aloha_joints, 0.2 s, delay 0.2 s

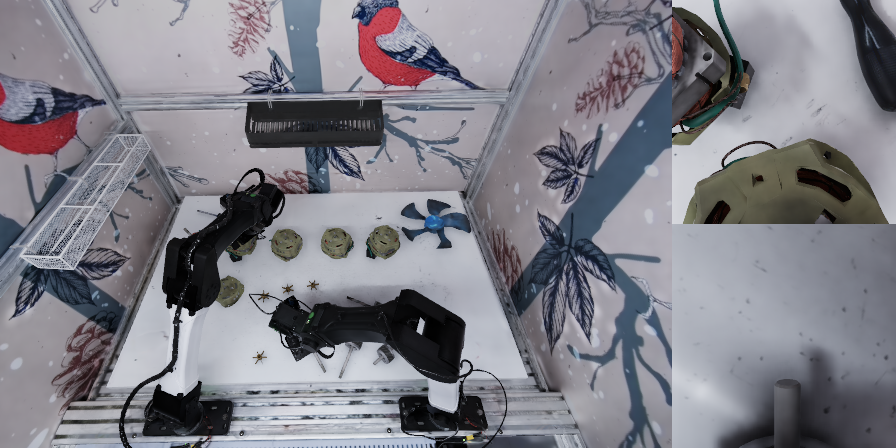R joints 67 106 62 -31 11 33, 177 26 24, 26 16 -95, 52 -85 0, 64. L joints -18 132 116 -64 -40 -67, 490 249 110, 32 58 -75, 80 -58 -12, 91. Camera -121 -56 880, 64 0 -77, -2 -100 -1
[-0.315, 2.308, 2.024, -1.123, -0.694, -1.163, 0.98, 1.163, 1.844, 1.090, -0.549, 0.192, 0.581, 0.69]

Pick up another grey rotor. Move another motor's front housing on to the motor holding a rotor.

[-0.319, 2.302, 1.976, -1.075, -0.692, -1.165, 1.00, 1.163, 1.844, 1.090, -0.549, 0.192, 0.581, 0.69]
